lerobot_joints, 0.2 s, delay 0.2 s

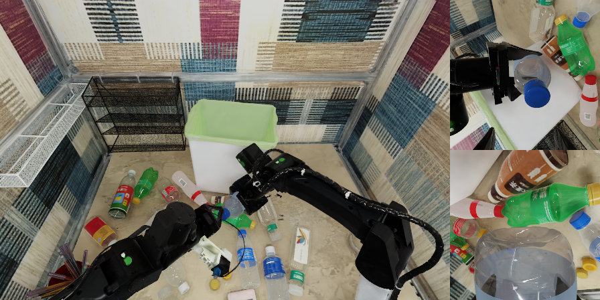R joints 38 106 97 -57 -11 90, 330 -10 168, 18 38 -91, -74 -56 -38, 54. L joints -51 56 52 -25 -10 110, 234 70 261, 67 -55 -50, -8 61 -79, 53. Camera -64 62 804, 70 -5 -71, -5 -100 1
{"right_j1.pos": 38.4, "right_j2.pos": 106.3, "right_j3.pos": 96.9, "right_j4.pos": -57.0, "right_j5.pos": -10.7, "right_j6.pos": 89.9, "right_grip.pos": 58, "left_j1.pos": -50.8, "left_j2.pos": 55.6, "left_j3.pos": 51.6, "left_j4.pos": -25.3, "left_j5.pos": -10.4, "left_j6.pos": 109.8, "left_grip.pos": 57}

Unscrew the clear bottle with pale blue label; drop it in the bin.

{"right_j1.pos": 37.7, "right_j2.pos": 105.1, "right_j3.pos": 96.2, "right_j4.pos": -56.9, "right_j5.pos": -12.2, "right_j6.pos": 91.5, "right_grip.pos": 15, "left_j1.pos": -50.2, "left_j2.pos": 56.1, "left_j3.pos": 50.0, "left_j4.pos": -23.9, "left_j5.pos": -9.3, "left_j6.pos": 110.9, "left_grip.pos": 58}
